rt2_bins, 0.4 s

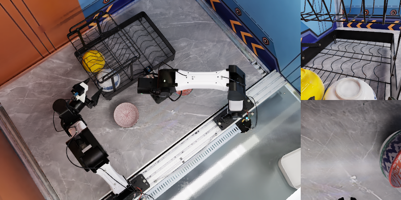R 243 -62 162, 15 -9 -98, -3 -100 9, 3. L 454 150 143, 29 -95 -6, -96 -29 -3, 68. Camera -53 215 1426, 23 -17 -96, -60 -80 0

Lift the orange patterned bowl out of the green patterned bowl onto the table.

0 132 103 126 156 118 100 182 128 128 127 127 131 128 67
